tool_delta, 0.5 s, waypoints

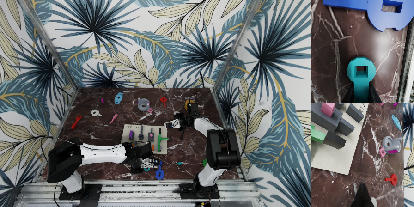R 108 804 486, -66 65 37, -19 -62 76, 0. L -70 875 227, 16 99 -1, 1 -1 -100, 20. Camera 890, 1 79 62, 100 -1 0

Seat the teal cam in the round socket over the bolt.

R508510492497504497500 L509492453500499490487
